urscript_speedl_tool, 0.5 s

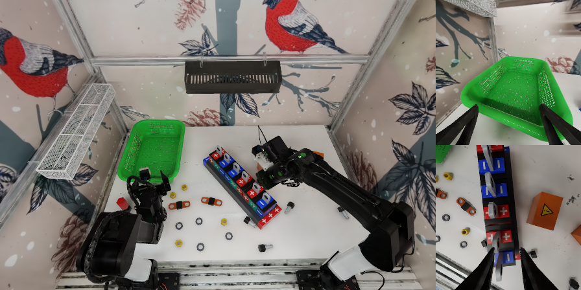R 170 709 423, -22 91 34, 85 0 53, 36. L -276 753 461, -34 11 93, 94 2 34, 90. Camera 887, 0 77 64, 100 0 0

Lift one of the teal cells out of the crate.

speedl(in_tool([-0.017, -0.021, 0.017, 0.03, -0.07, -0.08]), a=5) # right
rq_move(154) # right
speedl(in_tool([0.000, 0.000, 0.000, 0.00, 0.00, 0.00]), a=5) # left
rq_move(0) # left
